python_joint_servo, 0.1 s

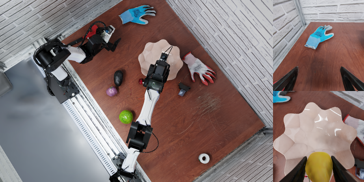R joints 36 128 107 -32 0 0, 469 34 104, 47 34 -81, 58 -81 -1, 52. L joints 5 93 22 44 -9 0, 382 358 78, 87 23 -44, 22 -97 -8, 90. Camera 166 -170 1443, 10 13 -99, 81 -59 0
right.servo_j([0.625, 2.241, 1.863, -0.556, -0.004, 0.001])
right.gripper.move(0.052)
left.servo_j([0.091, 1.618, 0.388, 0.773, -0.163, 0.006])
left.gripper.move(0.090)

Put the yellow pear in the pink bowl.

right.servo_j([0.645, 2.416, 1.985, -0.422, 0.001, -0.009])
right.gripper.move(0.047)
